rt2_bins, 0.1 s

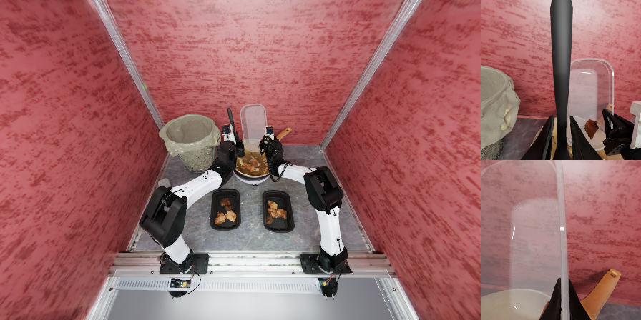R 598 -88 247, 99 3 10, 2 -99 14, 2. L 492 93 326, 100 -10 2, -10 -97 22, 18. Camera -55 70 798, 63 -1 -77, 0 -100 1

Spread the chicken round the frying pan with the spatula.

0 128 128 128 128 128 128 255 143 120 126 120 121 127 255
